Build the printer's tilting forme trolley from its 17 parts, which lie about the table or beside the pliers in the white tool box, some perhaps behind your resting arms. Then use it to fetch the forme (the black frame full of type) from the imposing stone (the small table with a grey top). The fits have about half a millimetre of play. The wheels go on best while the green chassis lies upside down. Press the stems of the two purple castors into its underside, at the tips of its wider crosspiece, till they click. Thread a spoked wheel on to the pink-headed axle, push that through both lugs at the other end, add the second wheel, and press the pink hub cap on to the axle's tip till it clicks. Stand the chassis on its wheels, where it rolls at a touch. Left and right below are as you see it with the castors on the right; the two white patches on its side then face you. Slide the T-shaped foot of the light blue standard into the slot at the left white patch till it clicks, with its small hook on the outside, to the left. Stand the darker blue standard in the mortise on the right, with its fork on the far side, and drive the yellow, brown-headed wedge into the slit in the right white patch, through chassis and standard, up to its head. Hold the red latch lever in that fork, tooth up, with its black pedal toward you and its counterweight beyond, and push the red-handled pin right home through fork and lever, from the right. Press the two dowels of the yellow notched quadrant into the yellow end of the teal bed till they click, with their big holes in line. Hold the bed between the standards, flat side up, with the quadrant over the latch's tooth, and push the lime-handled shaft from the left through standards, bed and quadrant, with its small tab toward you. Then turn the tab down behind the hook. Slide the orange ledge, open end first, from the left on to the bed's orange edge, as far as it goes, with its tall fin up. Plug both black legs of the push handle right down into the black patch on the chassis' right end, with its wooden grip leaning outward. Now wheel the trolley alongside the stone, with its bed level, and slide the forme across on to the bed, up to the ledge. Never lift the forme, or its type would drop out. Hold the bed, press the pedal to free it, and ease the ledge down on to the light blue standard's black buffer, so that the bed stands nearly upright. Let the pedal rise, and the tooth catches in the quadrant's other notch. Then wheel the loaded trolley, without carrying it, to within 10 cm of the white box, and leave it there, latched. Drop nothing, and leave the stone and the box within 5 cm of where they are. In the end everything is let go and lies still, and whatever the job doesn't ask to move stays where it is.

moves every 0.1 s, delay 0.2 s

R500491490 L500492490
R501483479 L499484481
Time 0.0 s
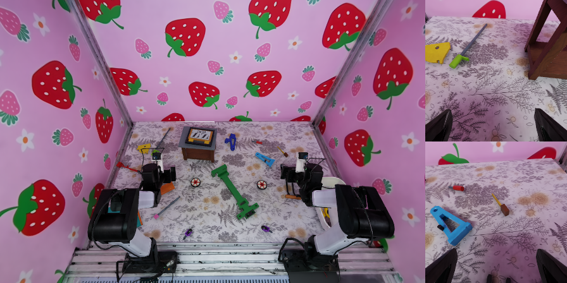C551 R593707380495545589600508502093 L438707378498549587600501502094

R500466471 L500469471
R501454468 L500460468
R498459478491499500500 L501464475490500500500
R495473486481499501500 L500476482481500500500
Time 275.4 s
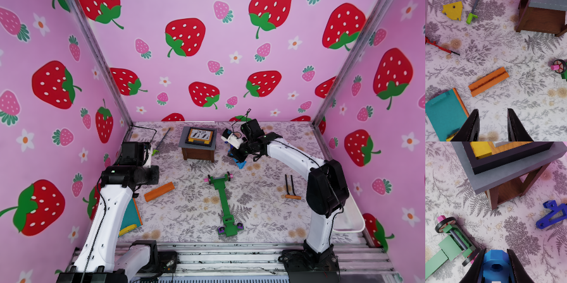C551 R516687383444575535553500585025 L438671345497587550600503501032

R452445474513488530490
R456444469513486529490
R459443466513485529490
R464447466512485528490
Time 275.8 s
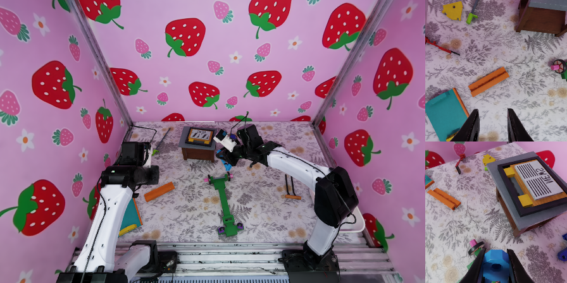C551 R502676374425557534544504590025 L438671345497587550600503501032

R467453466511485526490
R474461473509488522490
R472474475509487521490
R469485476509486522490
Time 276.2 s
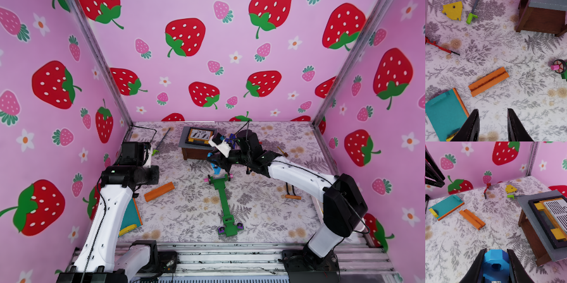C551 R491665361410535525529506596025 L438671345497587550600503501032

R472491480509488519490
R472505485508489517490
R474518490507491515490
R475529492506492514490
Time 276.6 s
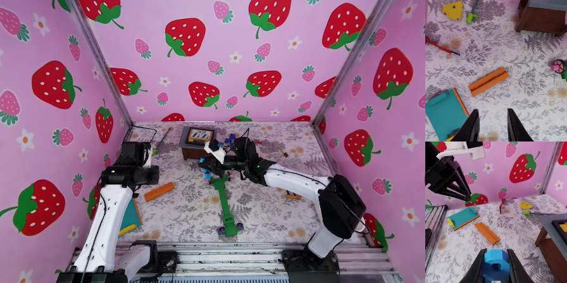C551 R484664355404522517519506598025 L438671345497587550600503501032

R482520494505494511490
R485517492506494511490
R487515489507494512490
R485525486507493513490
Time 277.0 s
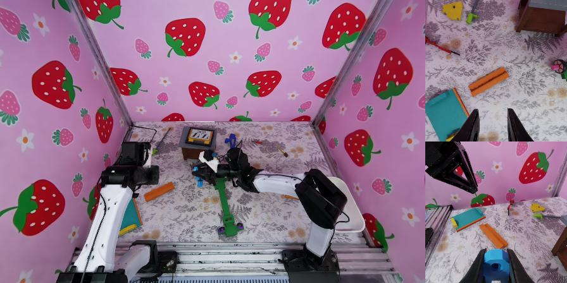C551 R478675352402516511512507599025 L438671345497587550600503501032

R489524488505494509490
R493524485505494509490
R497517484506494511490
R497518482507494511490
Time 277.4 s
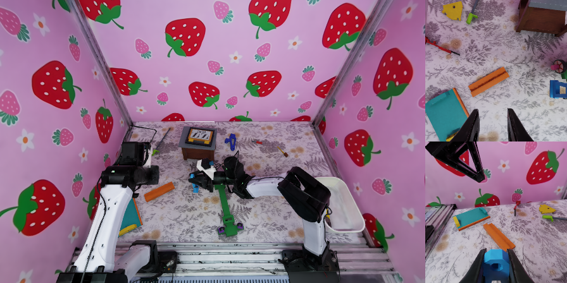C551 R474684349401511507507506600025 L438671345497587550600503501032

R497521482505494509490
R499513486505495508490
R501507491505497508490
R502507494505498507490
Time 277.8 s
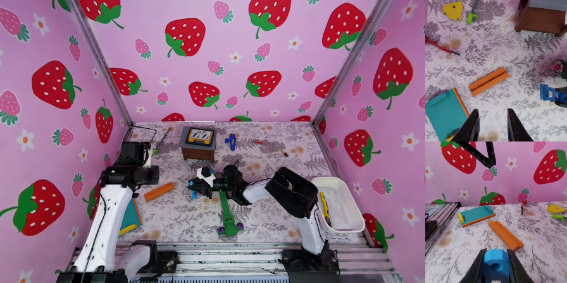C551 R472692345400506502503504600025 L438671345497587550600503501032

R502511494504498505490
R503514494502498504490
R503513494502498503490
R503513494502498503490
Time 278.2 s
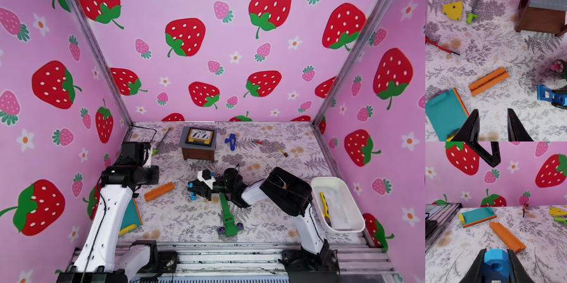C551 R472693344400502501501502600025 L438671345497587550600503501032

R503513494502498503490
R503513493502498503490
R503510493502498503490
R503507494502498503490
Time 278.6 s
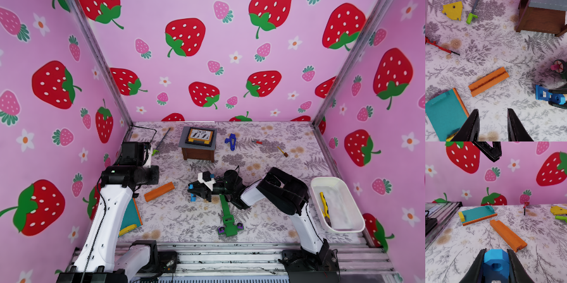C551 R472696344400501501501502600025 L438671345497587550600503501032

R503505495502498503490
R503505495502498503490
R503506495502499502490
R503506495502499502490
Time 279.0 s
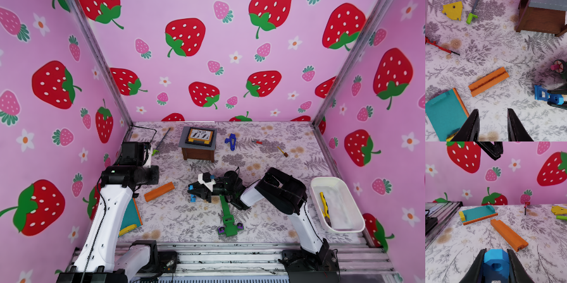C551 R472697343400500501501502600025 L438671345497587550600503501032

R503505496
R502501497
R501497498
R500496499
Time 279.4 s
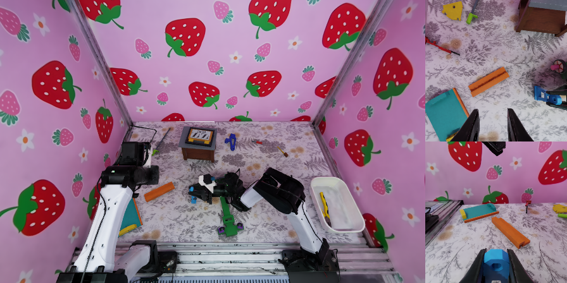C551 R472699342400500500500501600025 L438671345497587550600503501032

hold
hold
hold
hold
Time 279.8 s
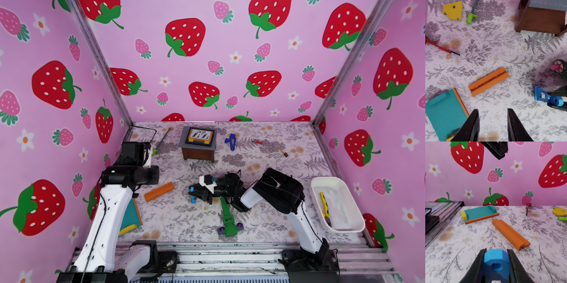C551 R472698342400498500500500600025 L438671345497587550600503501032

R500503501
R500505501
R500507501
R500509501
R500509501
R500508501
R500504501
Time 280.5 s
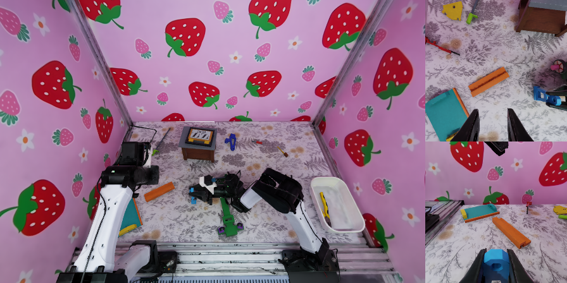C551 R472700342400499499499500600025 L438671345497587550600503501032

R500502501
hold
hold
R499502501
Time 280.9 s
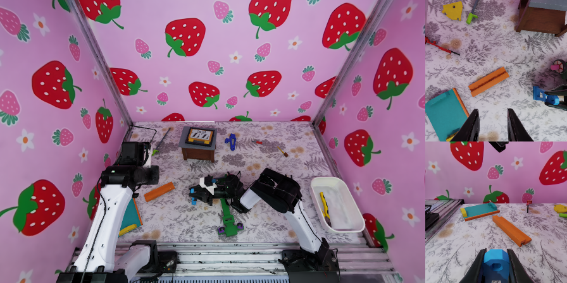C551 R473701342400499499499500600025 L438671345497587550600503501032

R499502501
R499501502
hold
hold
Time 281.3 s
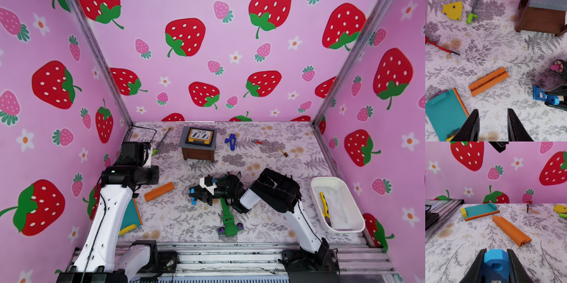C551 R473701342400498499499500600025 L438671345497587550600503501032

hold
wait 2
R500501500500500500520
R500501500500500500520
R500501500500500500518
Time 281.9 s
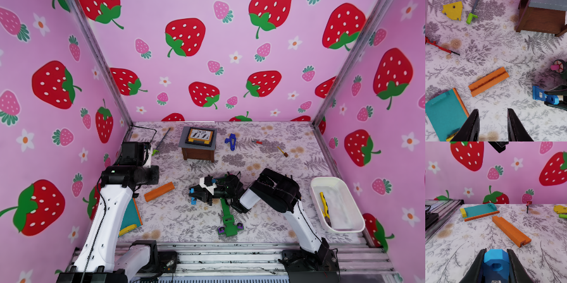C551 R472701342400498499499500600026 L438671345497587550600503501032

hold
hold
hold
hold
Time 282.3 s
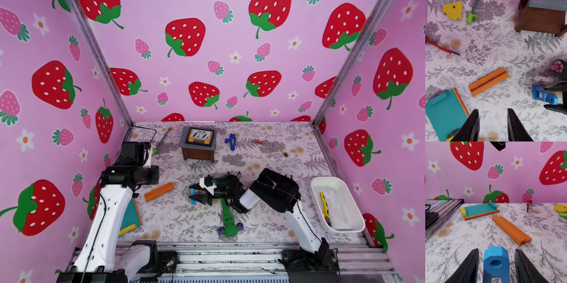C551 R472702342400499499499500600044 L438671345497587550600503501032

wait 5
R510492501 L506501501498500498523
R520486501 L512503502496499497523
R526480505499501499500 L520504502494499495512
R528471510500503500500 L526503501493499494500
R522466521499506499500 L529501500493498494500
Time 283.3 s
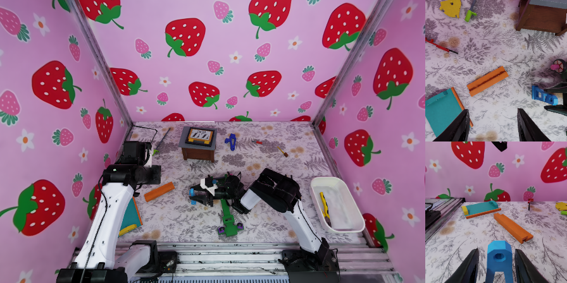C551 R475703341400500499499501600044 L440672345498588547600502501054

R518472527496508496500 L532502498492497493500
R518479531493511493500 L530503496491496494500
R519482536491513492500 L527503495491495495500
R518483534492513492500 L522502495492495496500
